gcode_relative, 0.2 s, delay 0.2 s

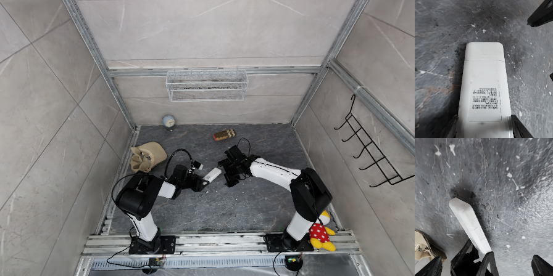R 306 -27 85, 20 44 -88, -84 -38 -38, 91. L 299 75 32, 34 -77 -54, -65 -61 45, 53. Camera -105 55 907, 63 0 -78, -1 -100 -1

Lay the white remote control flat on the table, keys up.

T1 G91 G1 X-3.0 Y-2.7 Z3.6 A4.6 B-4.8 C1.5 S91.6
T2 G91 G1 X4.1 Y-4.7 Z14.6 A-6.5 B5.3 C1.8 S39.7
